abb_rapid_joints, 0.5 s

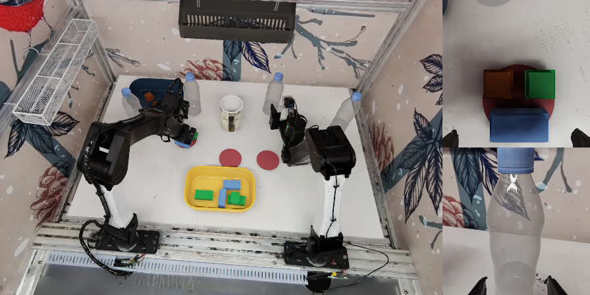R joints 12 125 53 70 0 0, 536 -191 114, 98 21 -5, 21 -98 0, 48. L joints -16 104 67 -27 1 2, 406 187 64, 41 -13 -90, -31 -95 0, 91. Camera -192 -7 946, 53 3 -85, 7 -100 1
T_ROB_R: MoveAbsJ [12.4,125.0,52.9,69.9,-0.4,-0.2], vmax, fine, tool0;
T_ROB_R: g_MoveTo 48.2;
T_ROB_L: MoveAbsJ [-16.3,103.6,67.0,-27.1,1.0,1.8], vmax, fine, tool0;
T_ROB_L: g_MoveTo 90.8;

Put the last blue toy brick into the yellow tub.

T_ROB_R: g_MoveTo 49.2;
T_ROB_L: MoveAbsJ [-16.6,106.6,62.9,-20.7,1.0,2.1], vmax, fine, tool0;
